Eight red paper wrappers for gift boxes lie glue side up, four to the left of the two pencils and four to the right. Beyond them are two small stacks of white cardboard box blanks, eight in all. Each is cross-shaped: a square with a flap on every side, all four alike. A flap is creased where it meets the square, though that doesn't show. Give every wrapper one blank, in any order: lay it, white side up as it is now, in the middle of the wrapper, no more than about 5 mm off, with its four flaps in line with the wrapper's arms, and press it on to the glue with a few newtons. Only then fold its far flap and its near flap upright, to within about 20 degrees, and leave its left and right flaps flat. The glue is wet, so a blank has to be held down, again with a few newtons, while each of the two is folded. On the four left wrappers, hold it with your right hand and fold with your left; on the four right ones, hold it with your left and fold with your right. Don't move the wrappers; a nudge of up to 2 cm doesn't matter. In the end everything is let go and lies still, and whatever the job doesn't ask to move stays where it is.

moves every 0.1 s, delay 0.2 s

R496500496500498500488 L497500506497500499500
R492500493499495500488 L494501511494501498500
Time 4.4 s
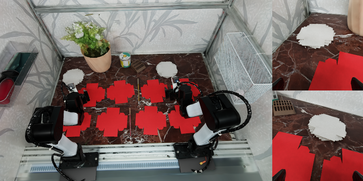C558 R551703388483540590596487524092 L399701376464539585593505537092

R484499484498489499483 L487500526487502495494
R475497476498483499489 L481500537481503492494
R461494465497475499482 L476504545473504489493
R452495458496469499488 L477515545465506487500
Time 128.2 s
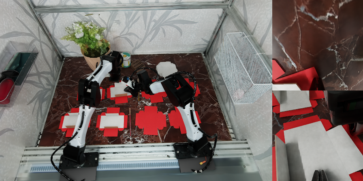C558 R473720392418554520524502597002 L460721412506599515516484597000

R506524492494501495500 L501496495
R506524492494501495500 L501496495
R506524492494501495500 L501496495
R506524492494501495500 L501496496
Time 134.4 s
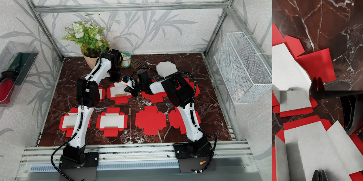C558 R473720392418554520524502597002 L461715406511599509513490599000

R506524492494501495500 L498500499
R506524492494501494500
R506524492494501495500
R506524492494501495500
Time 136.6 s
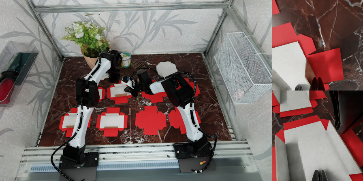C558 R473720392418554520524502597002 L461715401511599501513497599000

R506524492494501495500 L503495509505500499500
R506524492494501494500 L503496510505500499500
R506524492494501494500 L503496510505500499500
R506524492494501495500 L501496508504500499500
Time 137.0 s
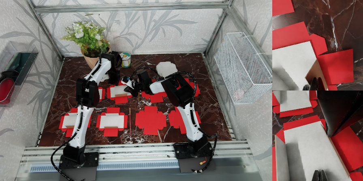C558 R473720392418554520524502597002 L461715399511599497514501599000

R506524492494501495500 L501497507503500500500
R506524492494501494500 L500497505
R506524492494501495500 L500498503
R506524492494501494500 L499502500
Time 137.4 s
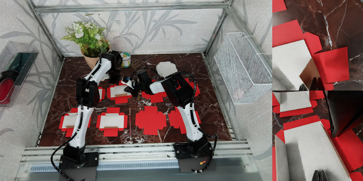C558 R473720392418554520524502597002 L461714401512599501514498599000

R506524492494501494500 L498503499
R506524492494501495500 L498503499
R506524492494501495500 L498504498
R506524492494501494500 L498504497
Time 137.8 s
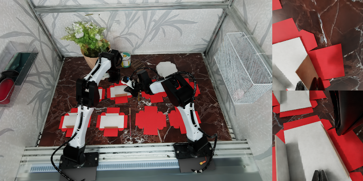C558 R473720392418554520524502597002 L462713402512599502514496599000

R506524492494501494500 L498505497
R506524492494501495500 L499504497
R506524492494501495500 L499504497
R506524492494501495500 L499503498
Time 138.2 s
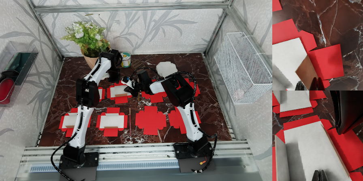C558 R473720392418554520524502597002 L461713402512599502514496599000

R506524492494501494500
R506524492494501494500
R506524492494501495500
R506524492494501495500
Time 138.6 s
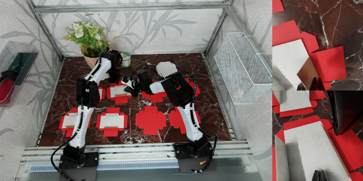C558 R473720392418554520524502597002 L461714401511599501514497599000

R506524492494501494500 L500496500
R506524492494501494500 L500492500
R506524492494501494500 L500488499501500499500
R506524492494501495500 L501485498503500499500
R506524492494501495500 L501488492505500498500
R506524492494501494500 L501485489509500497500
R506524492494501494500 L504475492515500495500
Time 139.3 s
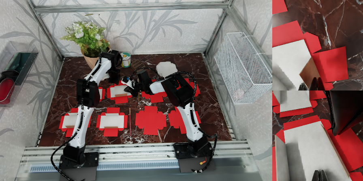C558 R473720392418554520524502597002 L461715399510599498514500599000

R506524492494501494500 L507469499520499493500
R506524492494501494500 L509469507521499492500
R506524492494501495500 L508474508520499493500
R506524492494501494500 L507480513516499494500
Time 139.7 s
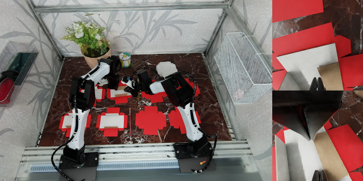C558 R473720392418554520524502597002 L460716390511599500514498599000

R506524492494501494500 L506485513513499495500
R506524492494501494500 L506488514511499496500
R506524492494501494500 L504491511509499497500
R506524492494501495500 L503490509508499497500
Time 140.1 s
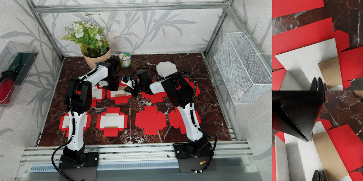C558 R473720392418554520524502597002 L461716390514599509514489598000

R506524492494501494500 L504489509507499497500
R506524492494501494500 L503487508507499497500
R506524492494501494500 L503485508506499497500
R506524492494501494500 L503486506506499498500
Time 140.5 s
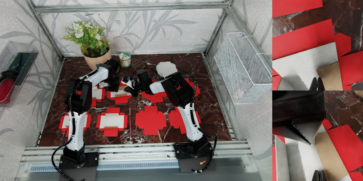C558 R473720392418554520524502597002 L461718391515598511514487598000

R506524492494501495500 L503484506505499498500
R506525492494501494500 L503485506505499498500
R506524492494501494500 L502484506505499498500
R506524492494501495500 L502485506505500498500
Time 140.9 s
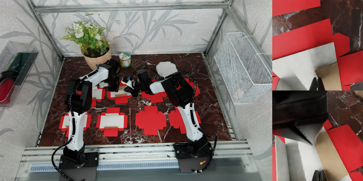C558 R473720392418554520524502597002 L461718391515598512513486598000

R506524492494501494500 L502486504504500498500
R506524492494501494500 L501490503503500499500
R506524492494501494500 L500497500
R506524492494501495500 L500502499
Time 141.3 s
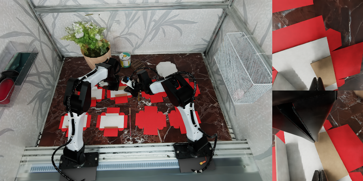C558 R473720392418554520524502597002 L461715393516598515513483598000

R506524492494501495500 L500504498
R506524492494501494500 L500502499
R506524492494501494500 L500502500
R506524492494501495500 L500502500
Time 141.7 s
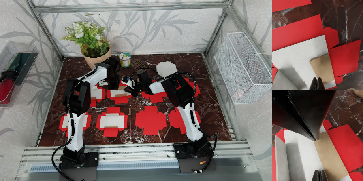C558 R473720392418554520524502597002 L461714393516597516513482598000

R506524492494501494500 L500502500
R506524492494501494500 L500502500
R506524492494501494500
R506524492494501494500
R506524492494501494500
R506525492494501494500
R506524492494501494500
R506524492494501494500
R506524492494501494500
R506524492494501495500
R506524492494501494500 L500502500
R506524492494501494500 L500502499
R506524492494501494500 L500503498501500499500
R506524492494501495500 L500504497502500499500
R506524492494501494500 L500505495503499499500
R506524492494501494500 L500502495504499498500
R506524492494501494500 L501496497507499497500
R506524492494501494500 L501490500509499497500
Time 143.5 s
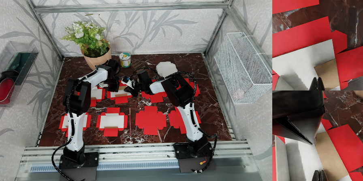C558 R473720392418554520524502597002 L461718391516598515513483598000

R506524492494501494500 L502487501510499497500
R506524492494501494500 L502488501509499497500
R506524492494501494500 L502490501508498497500
R506524492494501495500 L502490502508498497500
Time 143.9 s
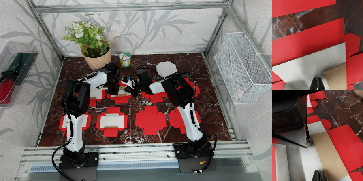C558 R473720392418554520524502597002 L461720389517597519512479597000

R506524492494501495500 L501490502507499497500
R506524492494501494500 L501490502506499498500
R506524492494501494500 L501490502505499498500
R506524492494501494500 L501490502504500498500
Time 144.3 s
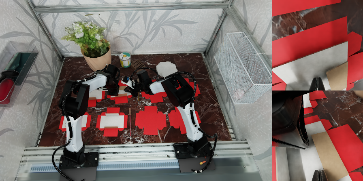C558 R473720392418554520524502597002 L461720388518596523510475596000

R506524492494501494500 L501490502503500498500
R506524492494501494500 L501490502503500499500
R506524492494501495500 L501491501
R506524492494501494500 L501493500
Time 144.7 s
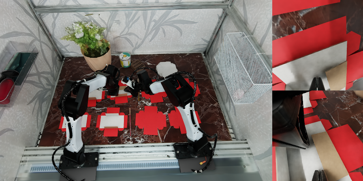C558 R473720392418554520524502597002 L461720388518595525510473596000

R506524492494501494500 L500497500
R506524492494501494500 L500500499
R506524492494501495500 L499502499
R506524492494501494500 L499502499
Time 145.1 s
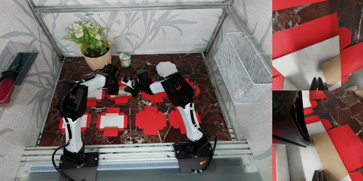C558 R473720392418554520524502597002 L462717389519594527510470595000

R506524492494501494500 L499502499
R506524492494501494500 L499502499
R506524492494501494500 L500502499
R506524492494501494500 L500502499
R506524492494501494500 L499502499
R506524492494501494500
R506524492494501494500 L500502499
R506524492494501494500
R506524492494501494500
R506524492494501494500
R506524492494501494500
R506524492494501494500
R506524492494501494500
R506524492494501494500 L499503500
R506524492494501494500 L499504501
R506524492494501494500 L499507501
R506524492494501495500 L499509502
R506524492494501494500 L499510503
R506524492494501494500 L499511504
R506524492494501494500 L499511503
R506525492494501494500 L499510503
R506524492494501494500 L499509503
R506524492494501494500 L499508502
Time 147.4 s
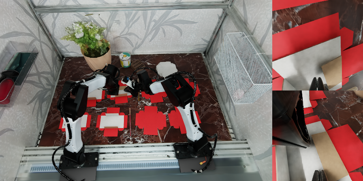C558 R473720392418554520524502597002 L462718389519594527510471595000

R506524492494501494500 L499508502
R506524492494501494500 L499507502
R506524492494501494500 L500504501
R506524492494501494500
